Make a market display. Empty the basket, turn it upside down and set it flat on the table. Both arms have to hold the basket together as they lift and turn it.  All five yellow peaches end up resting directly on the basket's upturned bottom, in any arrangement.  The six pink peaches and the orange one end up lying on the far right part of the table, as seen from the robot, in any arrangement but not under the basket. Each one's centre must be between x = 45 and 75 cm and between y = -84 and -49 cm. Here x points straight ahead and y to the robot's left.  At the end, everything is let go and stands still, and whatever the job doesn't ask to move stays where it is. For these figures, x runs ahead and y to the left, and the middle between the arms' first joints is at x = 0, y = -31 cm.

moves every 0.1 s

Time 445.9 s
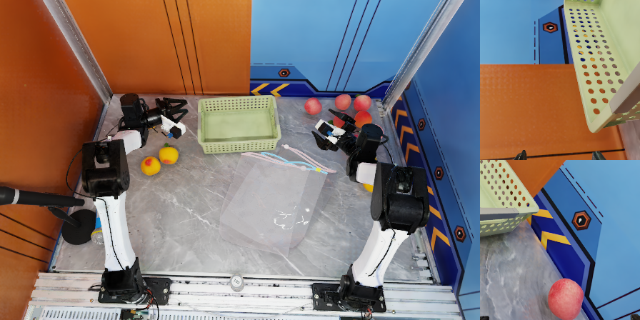C560 R564701406447517583552429547086 L449703426586512549491599491040

R475472532527484487500 L504539493505513506500
R475474532526484487500 L503540493502509503500
R475477531525484487500 L501532494499505501500
R474479531525484487500 L500523495498504500500
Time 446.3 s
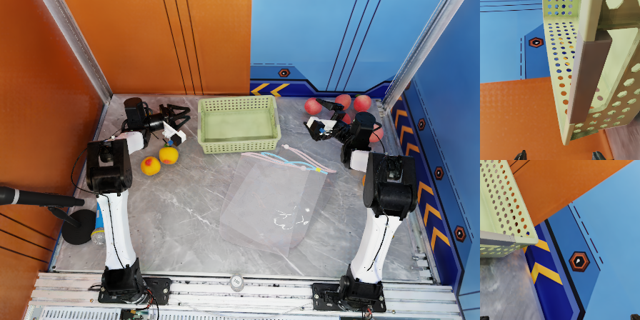C560 R555698415432509573534416542086 L450711425589513543487599497040

R473483530523484488500 L500514496498503499500
R473489529522484488500 L499511497498502499500
R475497525520484488500 L499511497497502499500
R477502522520485488500 L499511497498502499500
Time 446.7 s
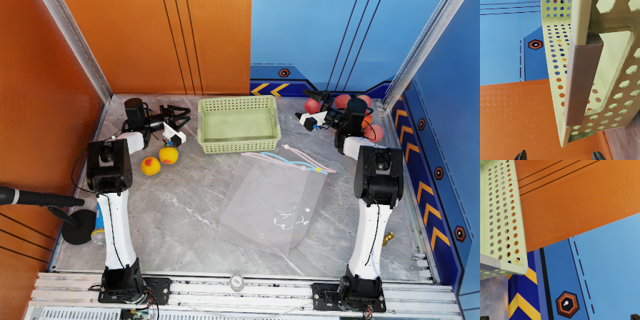C560 R547697423419505559517406531086 L451712424590513542487599497040

R482507517519485488500 L499510498498502499500
R485511514519485488500 L499508499
R488517509519485488500 L499503499
R490522506519484488500
